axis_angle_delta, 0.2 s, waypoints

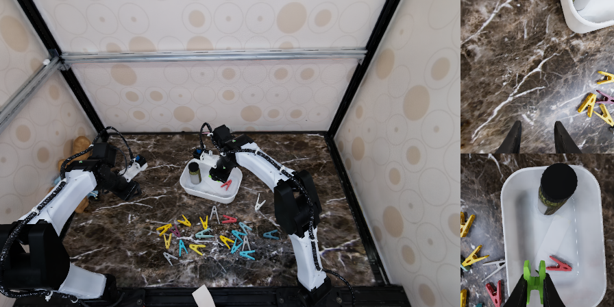R 395 -7 133, 17 38 -91, 93 -37 2, 17. L 328 278 144, 31 -20 -93, -56 -83 -1, 33. Camera -123 -63 883, 64 0 -77, -1 -100 0

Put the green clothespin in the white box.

right position: 2.9 1.7 -5.7; rotation: 0.27 0.00 0.96 27.2; gripper: 0.0
left position: 0.0 0.0 0.0; rotation: -0.69 0.00 -0.73 0.3; gripper: 3.4
